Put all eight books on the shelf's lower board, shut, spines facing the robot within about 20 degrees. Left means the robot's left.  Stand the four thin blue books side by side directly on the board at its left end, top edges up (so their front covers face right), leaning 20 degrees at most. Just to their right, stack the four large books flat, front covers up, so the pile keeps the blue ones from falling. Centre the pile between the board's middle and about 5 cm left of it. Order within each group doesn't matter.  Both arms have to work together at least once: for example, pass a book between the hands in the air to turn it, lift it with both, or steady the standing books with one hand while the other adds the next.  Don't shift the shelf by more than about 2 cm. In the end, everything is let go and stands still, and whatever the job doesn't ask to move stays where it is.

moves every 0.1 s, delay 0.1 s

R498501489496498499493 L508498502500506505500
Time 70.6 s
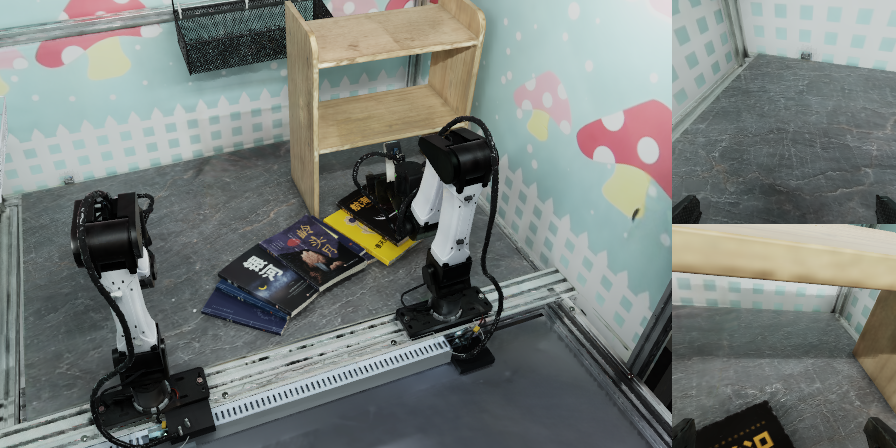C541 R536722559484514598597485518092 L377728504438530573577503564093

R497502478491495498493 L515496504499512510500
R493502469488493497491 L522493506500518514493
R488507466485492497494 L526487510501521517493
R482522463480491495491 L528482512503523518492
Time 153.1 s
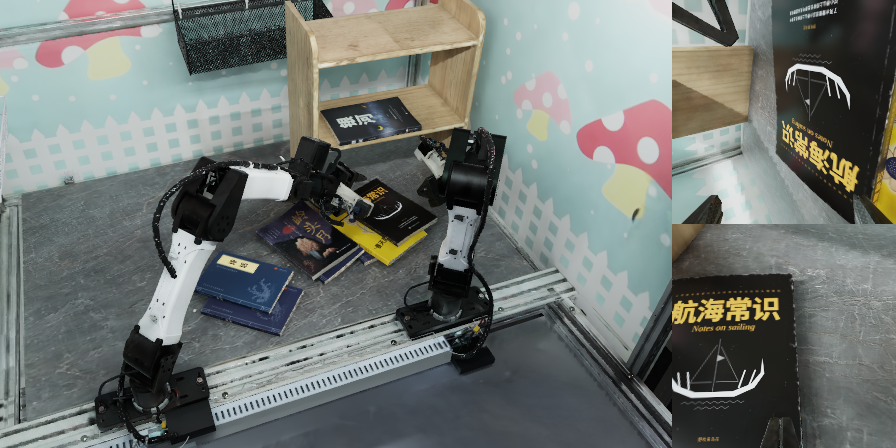C541 R555731548447563557574502567000 L517726542568552551460585466069

R496491509506498502500 L503521492494504503500
R496488509506499502500 L502519491495503502500
R497487508506499502500 L502518491495503502500
R497487507505499502500 L502518491495503502500
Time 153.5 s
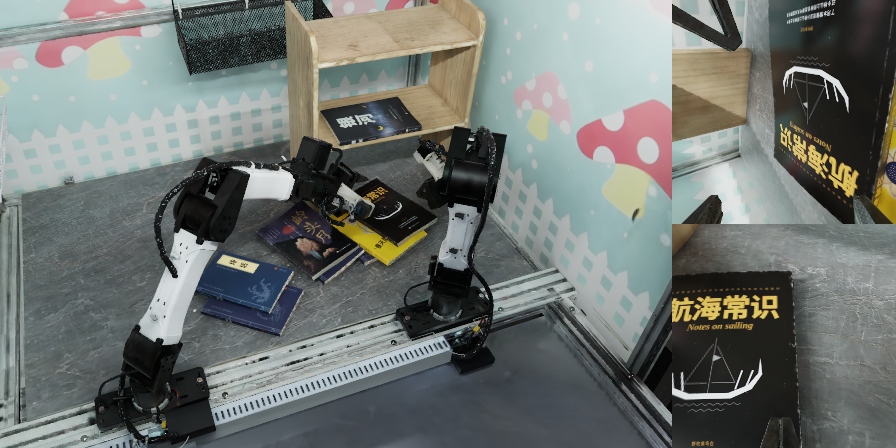C541 R555733548447563557574501567000 L517727542568553550459585466069

R497487507505499502500 L502518491495503502500
R497487507505499502500 L501517492495502502500
R497487507505499502500 L500514493496502502500
R498488506504498502500 L500508495
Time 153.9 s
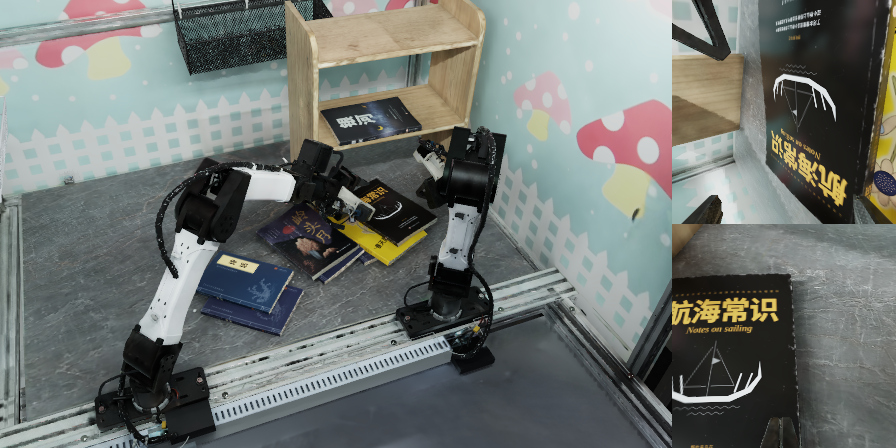C541 R554732549447562558574501567000 L518730540569555548458583465069

R499490505504499501500 L499505497
R499491504503499500500 L499503499
R501492504 L499502499
R501494503 L499502500
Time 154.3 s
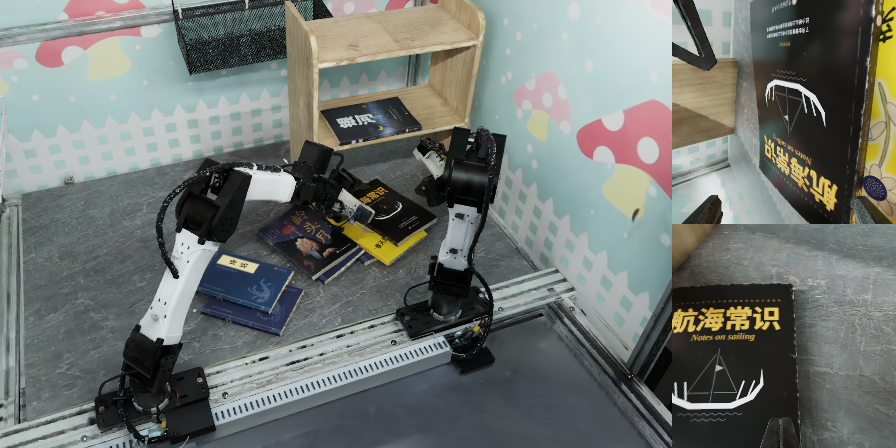C541 R554731550445560559574501568000 L518731540569556546457583464069

R501498502 L499502500
L499502500
R500502499
hold
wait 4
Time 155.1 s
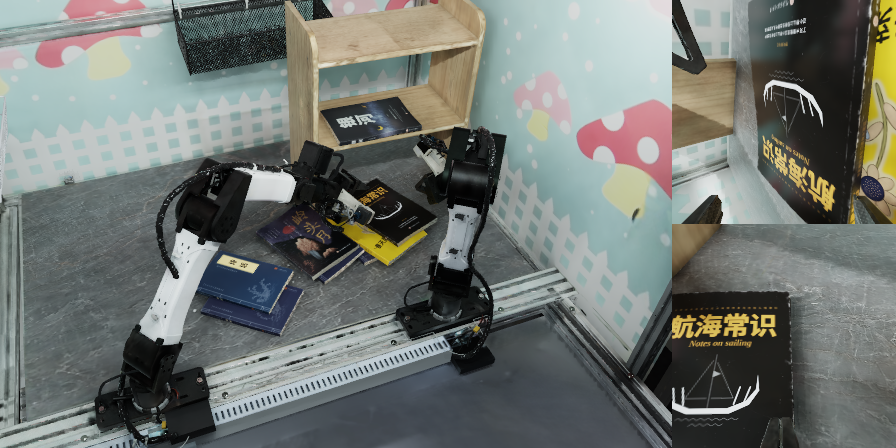C541 R554729551445559559573500568000 L518731540569557546457582463069

hold
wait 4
R498513502 L499502500501500499500
R495524505500499500500 L499505500
R494534507 L499508501501501497495
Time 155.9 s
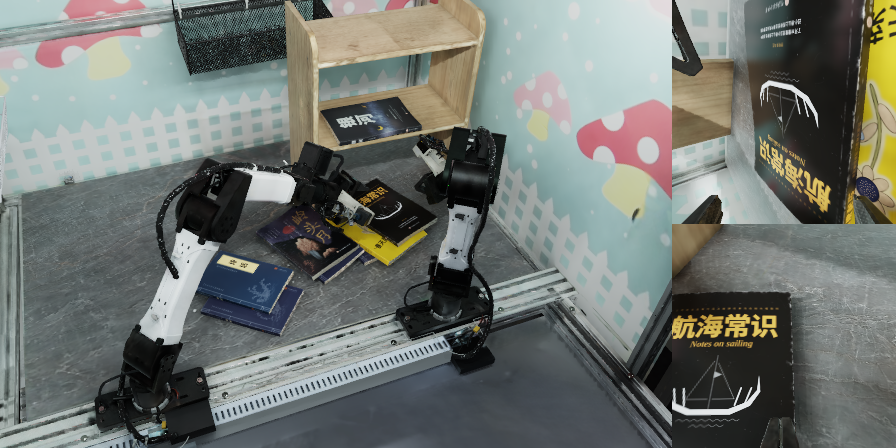C541 R553730551445559559573499569000 L517733539568557545456582463069

R495538507499500500500 L500506503502501495495
R499532505 L501505503503501494494
R504527504 L499505504503501493500
R506526501502502499500 L499501506503501493500
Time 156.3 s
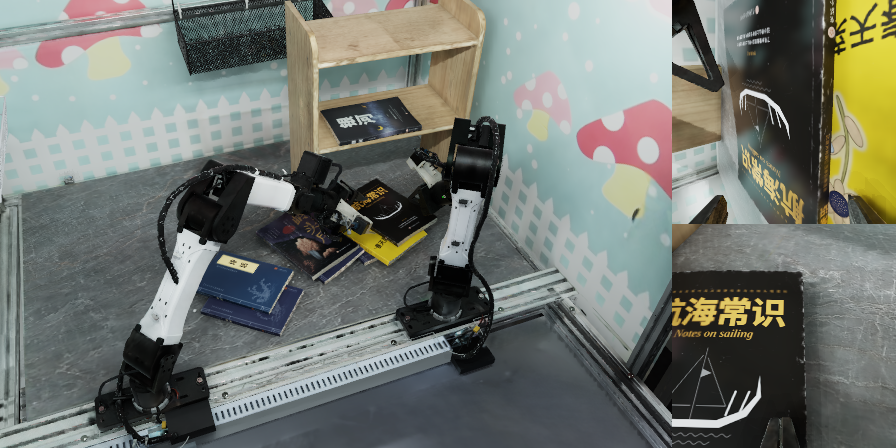C541 R551740552443560556571501571000 L517738537570557544456582463062

R506526499 L499497507503500493500
R504520498 L500493507502500494500
R504519495 L501493505502499496500
R504518494 L501493504501499497500
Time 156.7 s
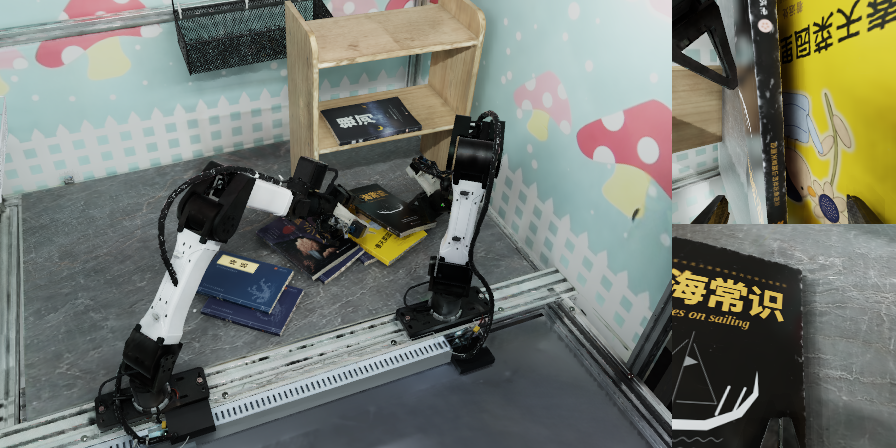C541 R551746553443559557571500571000 L517740538572554544459584465062

R503519492 L501493504501499497500
R502520490 L501494504501499497500
R502522487496501500500 L500494504501499497500
R501524485494501500500 L500495503
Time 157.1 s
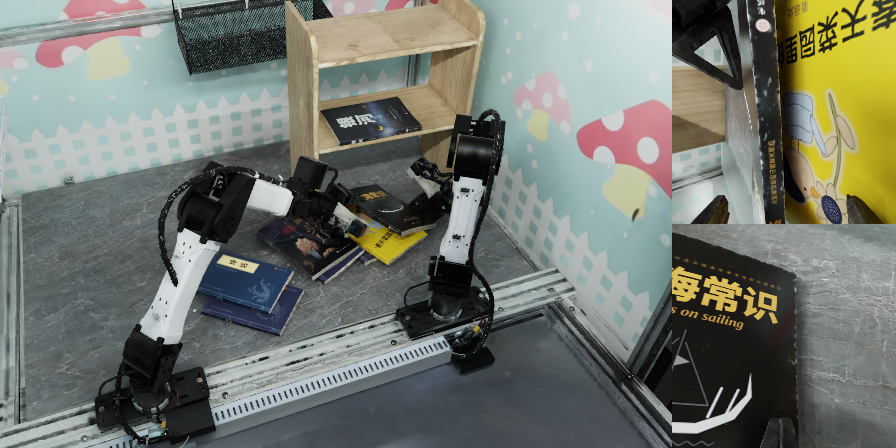C541 R552747554443556560571496570000 L517739538573553544460585465062

R501525483493501500500 L499497502
R501525481492502500500 L499498502
R501525481491502501500
R501525480490502501500
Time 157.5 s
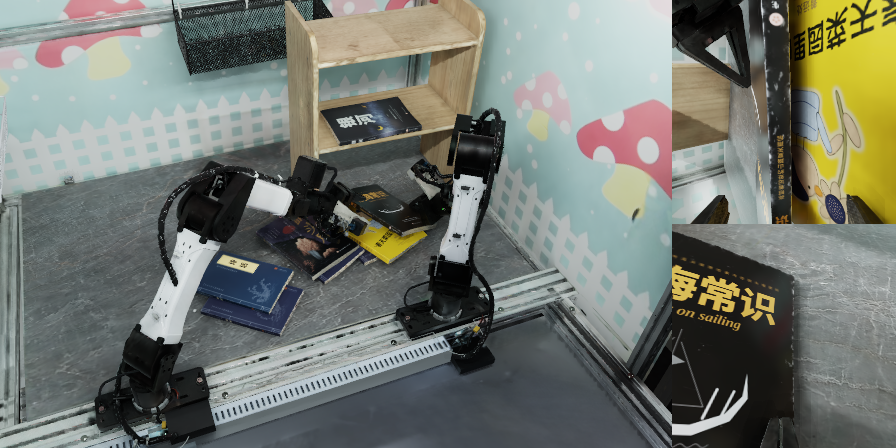C541 R552747555443554562570493571000 L517738539573552545461585465062

R501525480490502501500
R500525480489503500500
R500525480489503500500
R501525480489503500500
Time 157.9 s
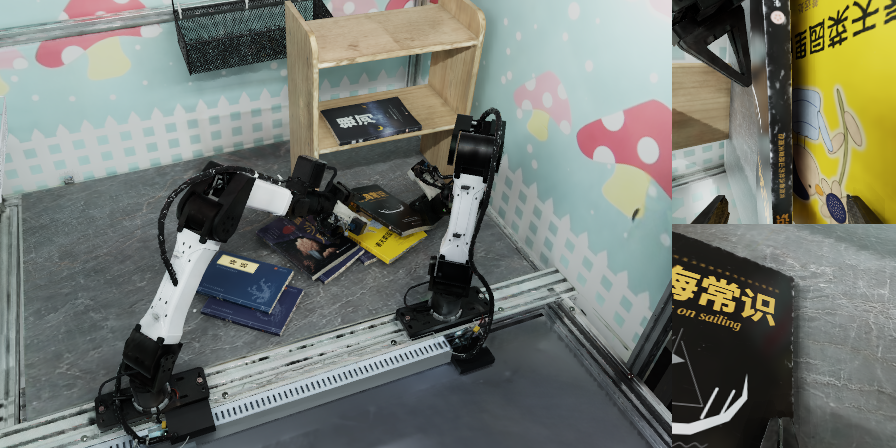C541 R552747555443553562570492571000 L517738539573551545462585465062

R501524481488503500500
R501524481488503501500
R501524481488503501500
R501524481488503501500 L503500504501501499500
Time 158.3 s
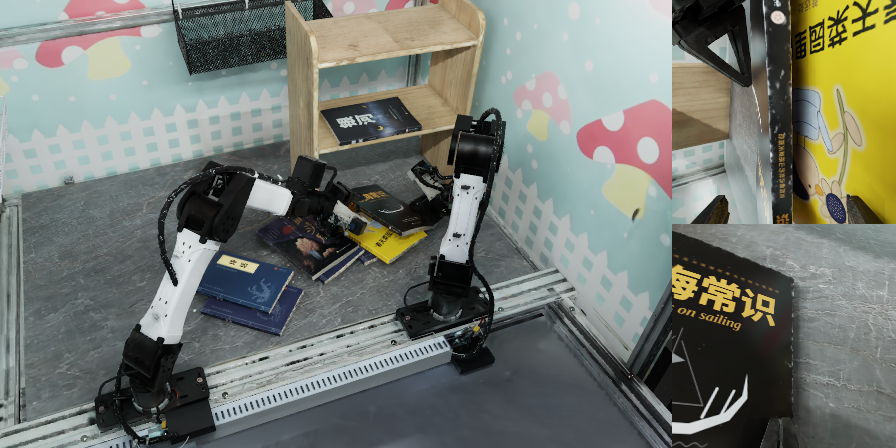C541 R552747555443553563570491571000 L517738539573551545462585465062

R501524481488503500500 L506501507501502498500
R501524481488503500500 L511502513502503497494
R500524481488503500500 L513502517503503496494
R500524481488503500500 L517501517504502496495
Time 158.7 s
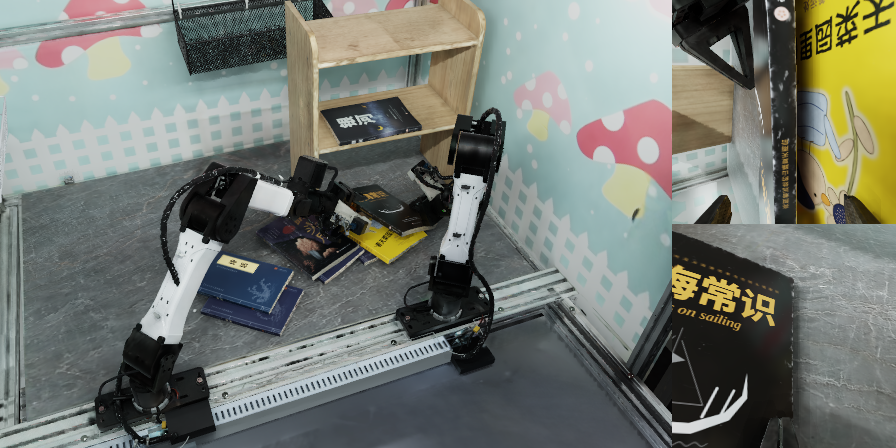C541 R552747555443553563570492571000 L519739541575549544463587467057

R500524481488503500500 L520500515504501495500
R501524481488503500500 L521500513502501497495
R501524481488503500500 L522500512
R500524481488503500500 L516501507499500499488
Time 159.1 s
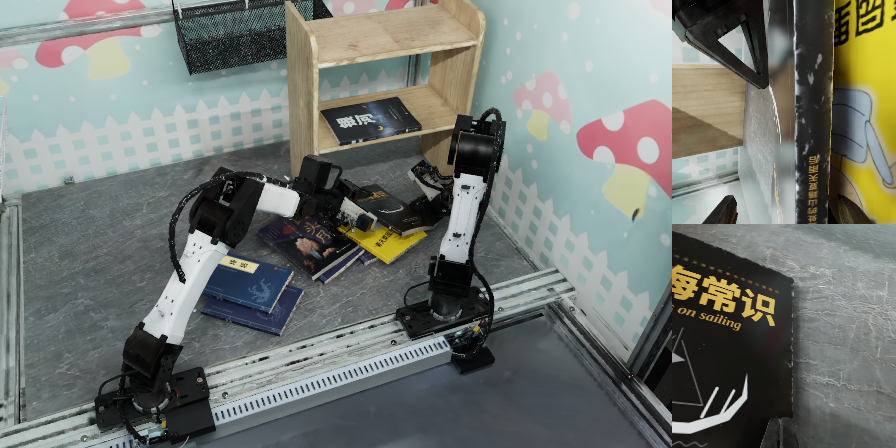C541 R552747555443553563570491571000 L523740547578544545467590471051

R500524481488503500500 L512500501499500500489
R501524481488503500500 L506500496499500500481
R500524481488503500500 L503499496500500498487
R500519484488503500500 L501499496501499497480
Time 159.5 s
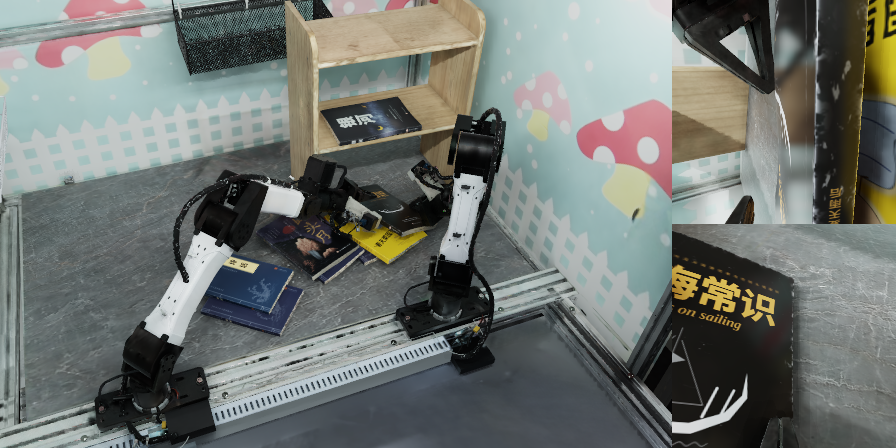C541 R552747555443553563570491571000 L526741548578543545467590471031

R499514486487503500500 L501497496503499496486
R499509487488503500500 L502493497503500497479
R500504488488503500500 L502491498502500498484
R500498492489503501500 L501493496501500499487
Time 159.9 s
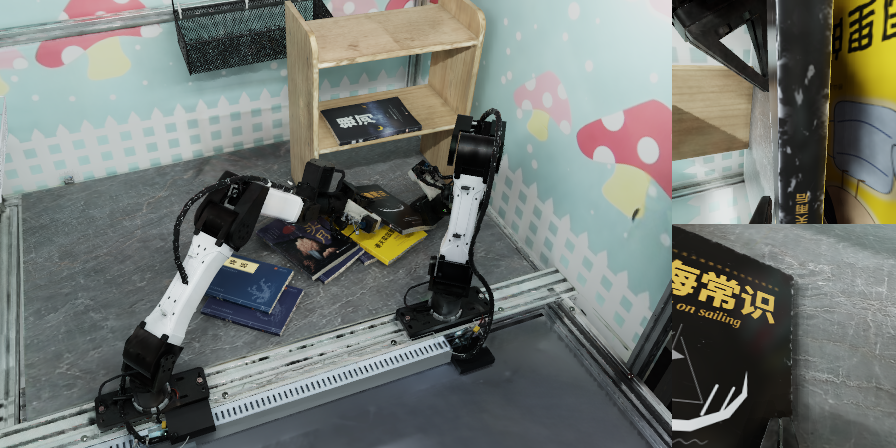C541 R553747554444554562571493570000 L526741548580539546471592473014

R498491497491502501500 L501492496502500498487
R503478497491501499500 L501489496502500498487
R508466496491501496500 L500486496502500498490
R512458497493500494500 L500484496
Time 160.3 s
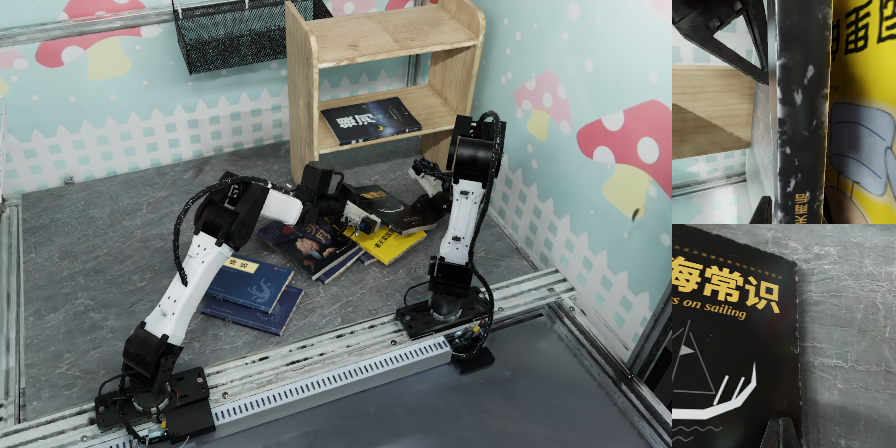C541 R553746552445562556572501569000 L526741548580537547473593474014

R509465500498499495500 L501483496
R512460493495500493500 L499472494503501498490
R515452487493500492500 L497460491503501497490
R514453493497500492500 L498461492503501498490
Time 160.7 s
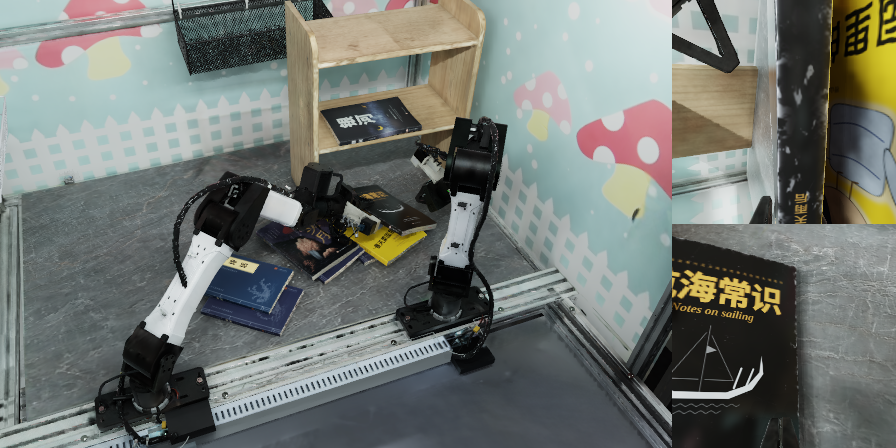C541 R555736549448569550572504569000 L525741547580536547474593474014

R509465497501499495500 L501462495504501497490
R503488495 L503464498505501497490
R502494499 L503465499505501497490
R503490505503500498500 L503465499505501497490
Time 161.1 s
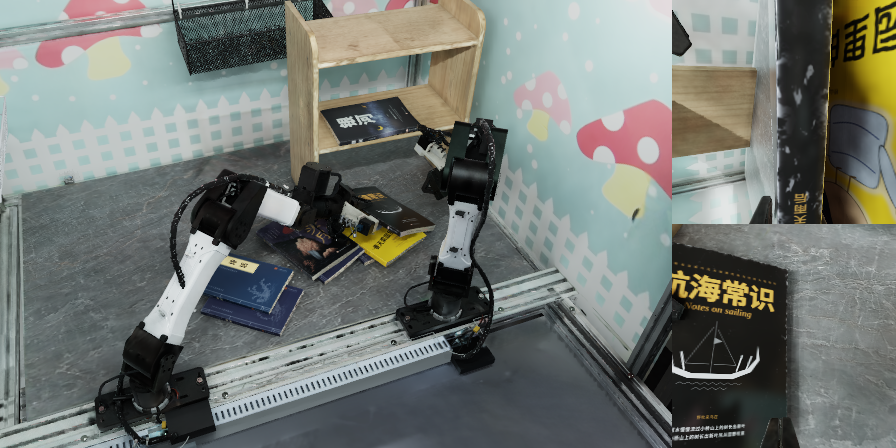C541 R558729547451574547572503570000 L524740545580537547473592473014

R504489508505500498500 L503465499505501497490
R504488509506500499500 L504466500505501497490
R503489509505500499500 L504468501506501496490
R502491507505500499500 L504475502506501496490
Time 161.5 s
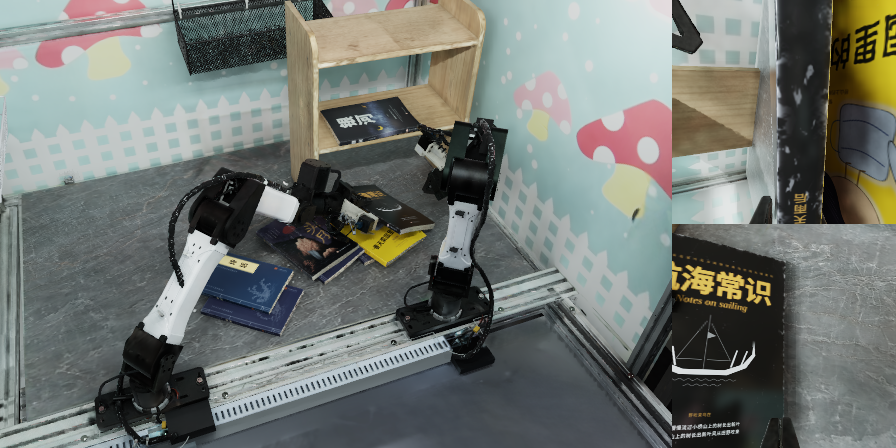C541 R558728547452574547572503570000 L524737545580537547473592473014

R500493505504500500500 L503484502504501497490
R499495503 L502493502503500498490
R499497502 L501497502
R499499501 L501497503
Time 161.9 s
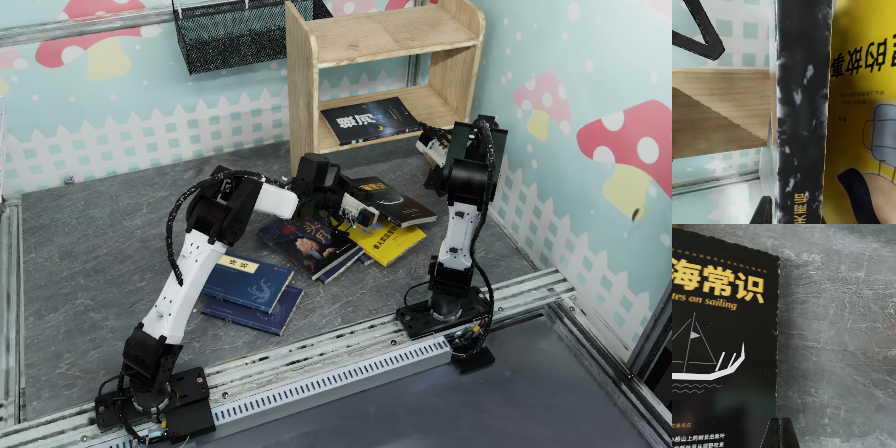C541 R559726548453573549572500570000 L524733545581534547475594475014

L501498502
hold
hold
R498500499 L499502502
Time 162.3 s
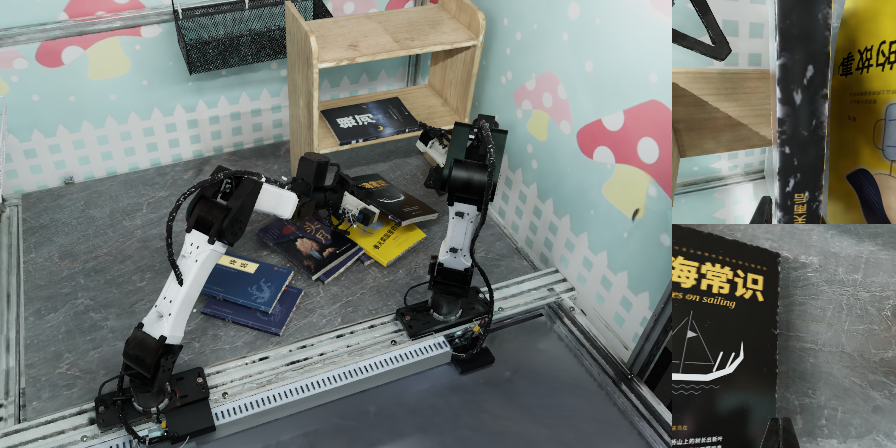C541 R559726549453573550572499570000 L524731545582533548476594477014

R498500499 L499502501
L499502501
L500502501
L500502501
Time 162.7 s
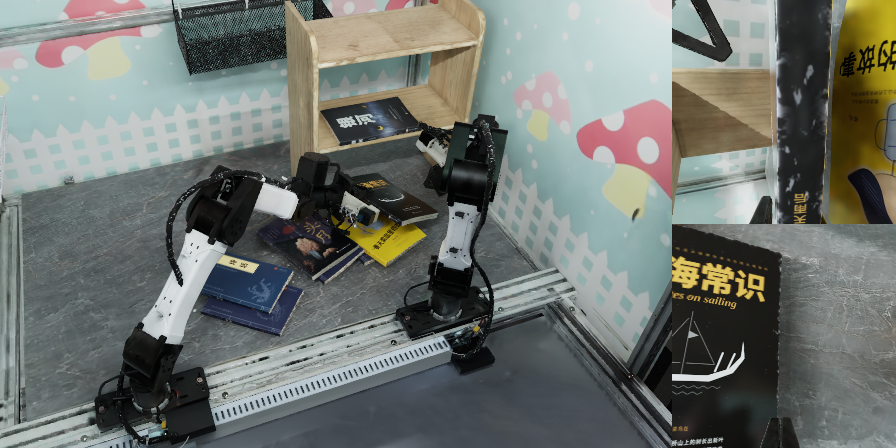C541 R559726549452572550572499570000 L525731545582532548476594477014

L500502501
L500502501
L499502501
L500502501
R507488498502504500525 L501500497
R515475497506509501525 L502498494
R517473497506509501516 L501498493500498501490
R511467496505509503522 L503494487
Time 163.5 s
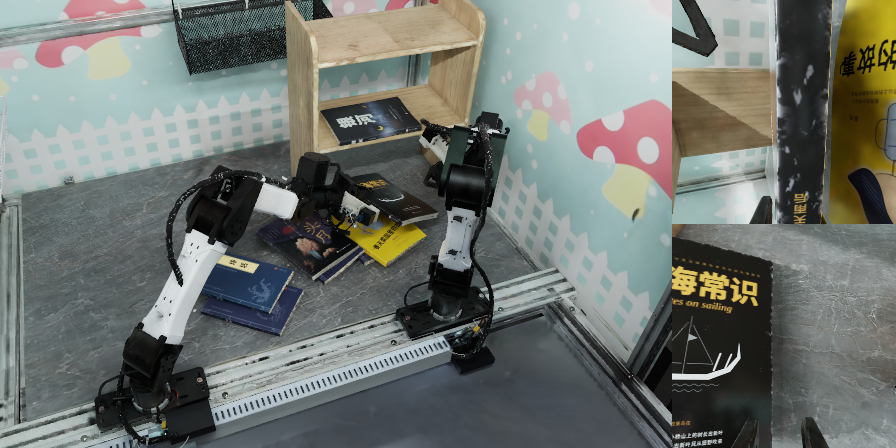C541 R561721548455570556575496566024 L525731545581533548476594477014

R504466494503507505522 L503489482501497500490
R502465495503506505511 L504482481502497499490
R504459495504506505521 L505473479504496498490
R504458494504506506521 L505467478505495498490
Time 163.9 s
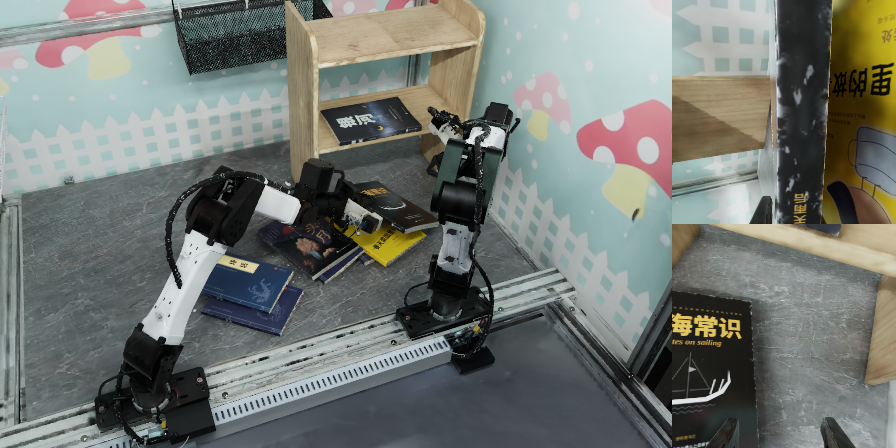C541 R563710547457564563580494560050 L526733540580535549474593475014

R504462494503506506511 L503469479504494498490
R503457493504506507514 L504464472505493498490
R504451492504507508514 L504461466505491498490
R505444491505508509507 L504456460506489498490
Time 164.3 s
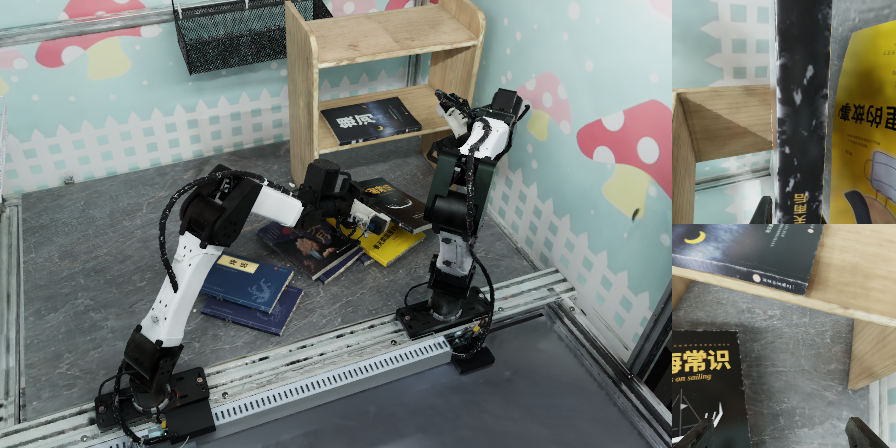C541 R564697545458558570583494555075 L528725531578534553474594477014

R504441490506508509500 L504450460507488497490
R502442488506508510500 L502446465508486497490
R501444488505508510500 L498445471508484497490
R501463492502505508500 L493449482508481498490
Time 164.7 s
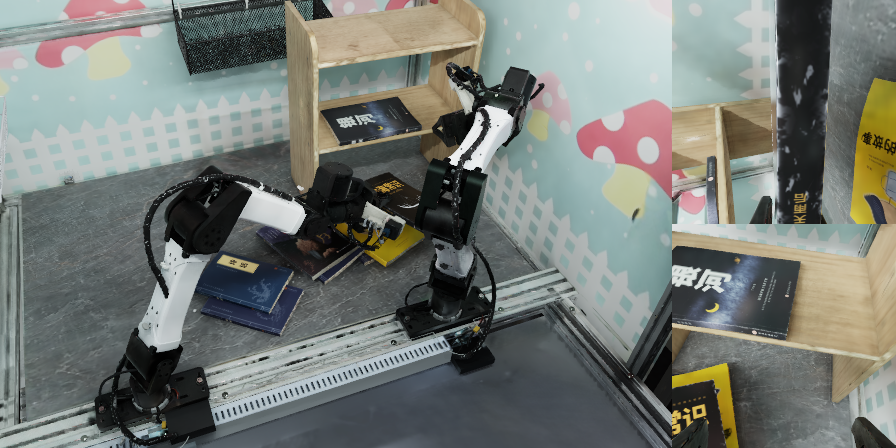C541 R566677543461548579588495547079 L533710516575529560477596483014

R500482496500503506500 L489456489507479499490
R501499499498501504500 L487474497504482501490
R502503500497501503500 L485478509504481501490
R503503501498501502500 L486473517505479501490
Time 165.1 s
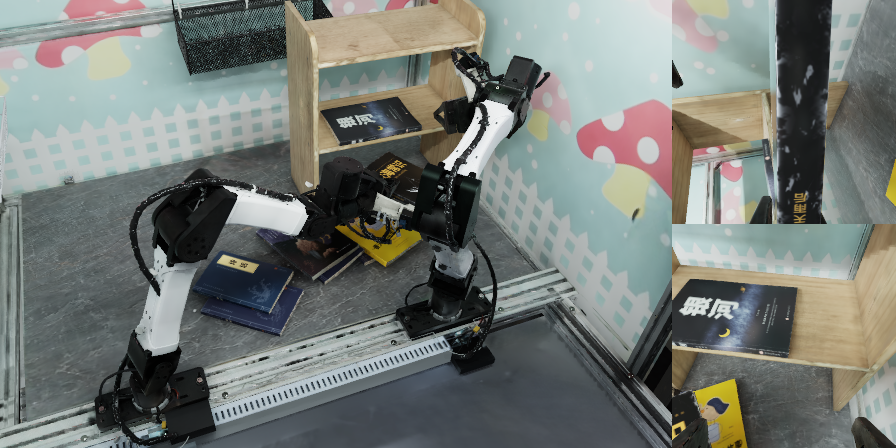C541 R565670541460544581589498545079 L534697510567521571481598488014

R503502502 L486466529507477500490
R503502502 L487462538509476499490
R503501502 L487475545509477500490
R502500501 L488497548506478503490
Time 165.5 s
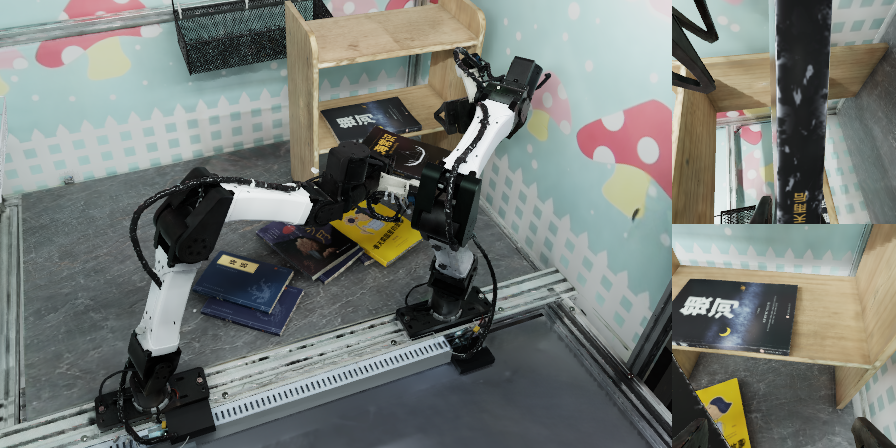C541 R566671541460544580590500544079 L532683517553512584487599494014

L488513542503482505490
L487515545502482504490
L487507546503482501490
R500498500 L490500542503484499490
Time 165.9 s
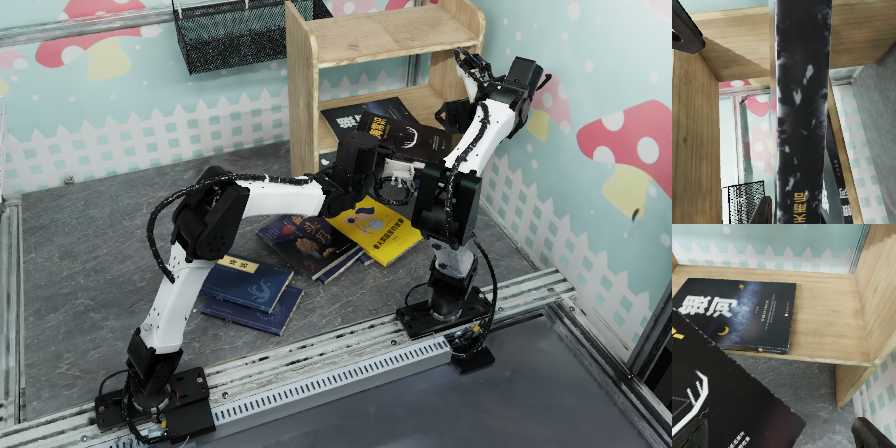C541 R566671541460545580590501544079 L530683530539509592487599496014

L490500543503483496490
L490503544502482495490
L493507540501483493490
L493512534499484492490
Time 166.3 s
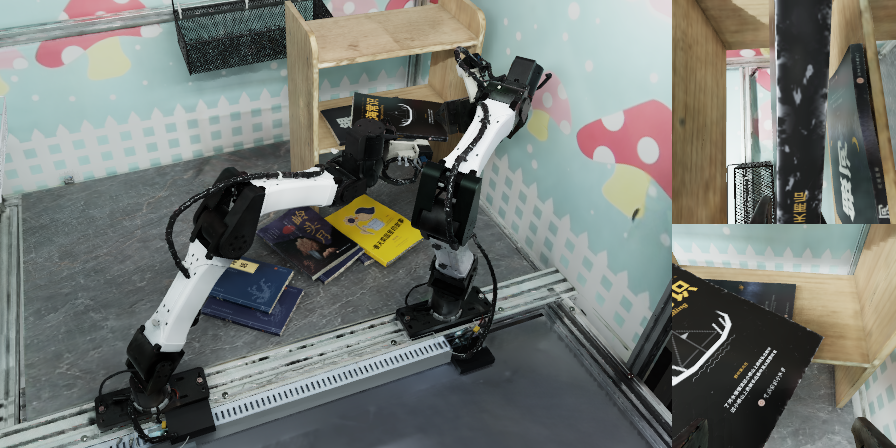C541 R566671541460544580590500544079 L529678543526501597495600501014

L495522528497487495490
L498527524496489497490
L499531521495491500490
L498529516495493502490
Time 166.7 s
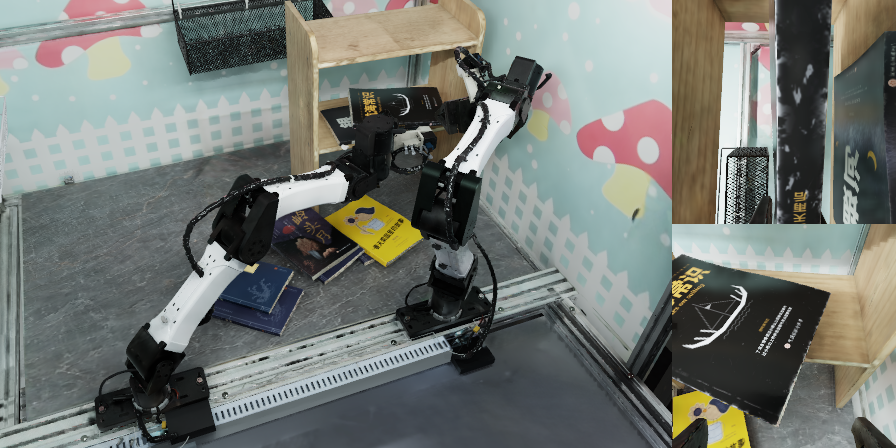C541 R566671541460544580590500544079 L530679550515498599502600502014

L496529512495495503490
L495526509495496502490
L496524509496497501490
L497525509496497501490
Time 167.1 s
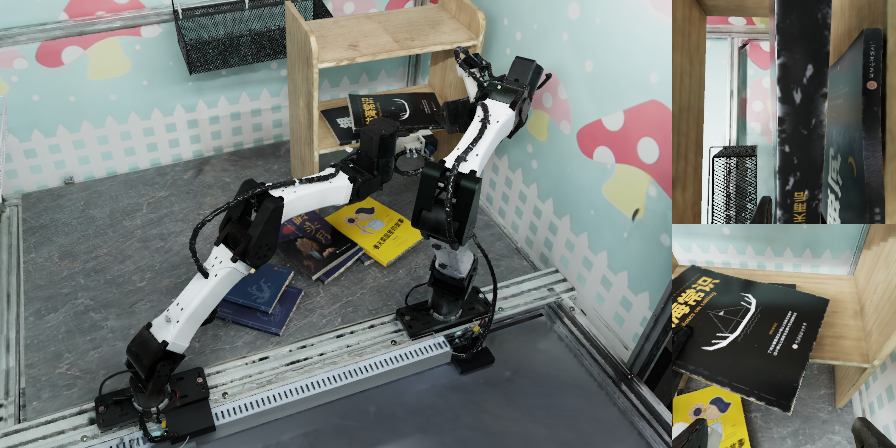C541 R566671541460544580590500544079 L530684553513501599501600499014

L497524509496497501490
L497524508497497502490
L496523506497497502490
L496523506497497501490
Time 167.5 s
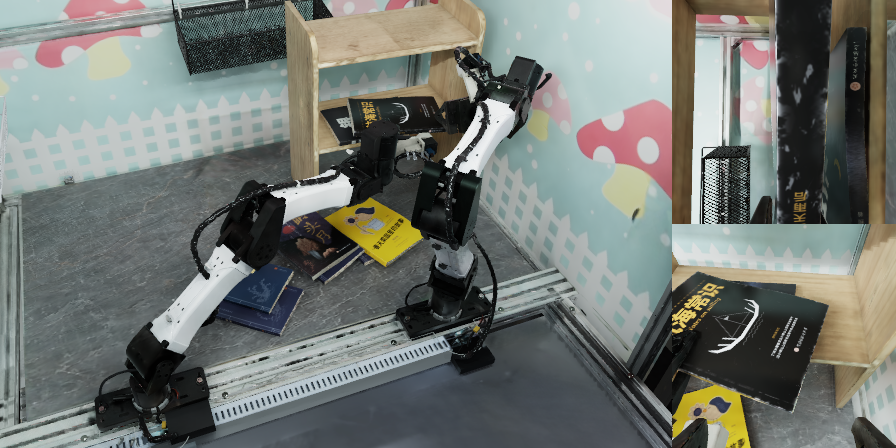C541 R566671541460544580590500544079 L530686553513502599501600498014

L496522505497497501490
L496522506497497501490
L496522506497497502490
L496522506497497502490
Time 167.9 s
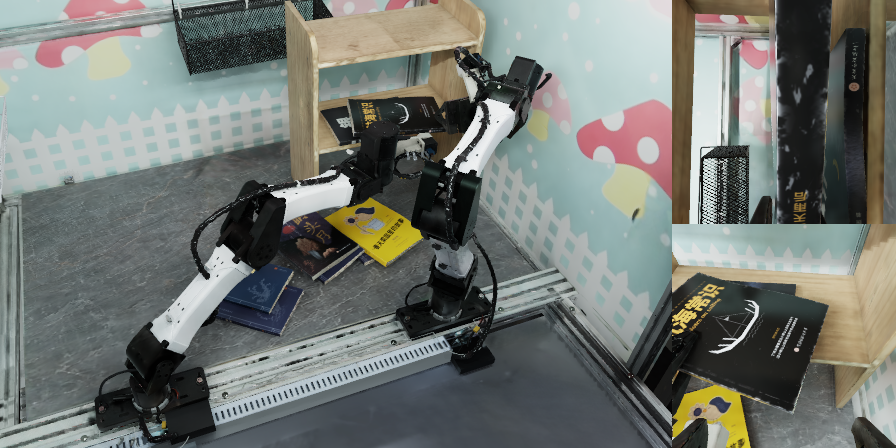C541 R566671541460544580590500544079 L530687553513502599502600498014

L496522506497497502490
L496522505497497502490
L496519505498498502490
L497513503
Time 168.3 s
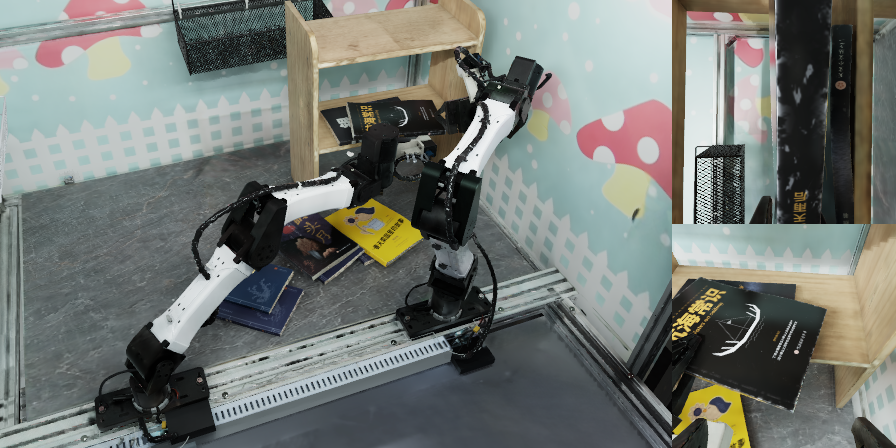C541 R566671541460544580590500544079 L530690554511503599502600496014

L498506501
L499503500
hold
hold
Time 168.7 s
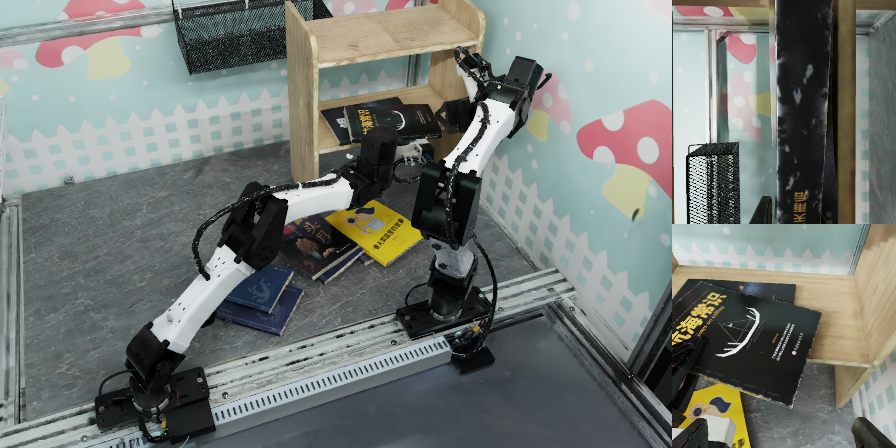C541 R566671541460544580590500544079 L529692555510505599500600495014

L501498499
L501496499
L501497499
L501497499
